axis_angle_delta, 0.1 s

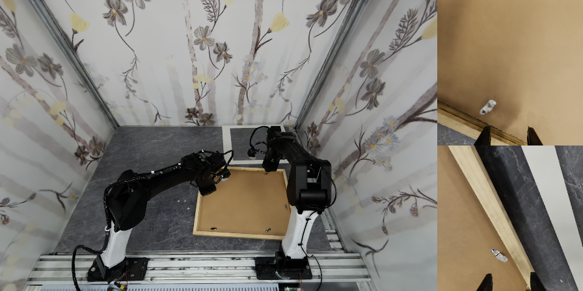R 410 -318 58, 9 -4 -100, 90 -43 10, 29. L 300 -12 47, 10 -4 -99, -91 -41 -7, 30. Camera -60 -60 803, 64 -1 -77, -1 -100 1

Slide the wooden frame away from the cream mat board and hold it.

right position: -0.6 0.4 -0.1; rotation: 0.17 0.05 -0.98 22.1; gripper: 3.0
left position: 3.7 0.8 1.2; rotation: -0.16 -0.31 0.94 6.8; gripper: 3.0
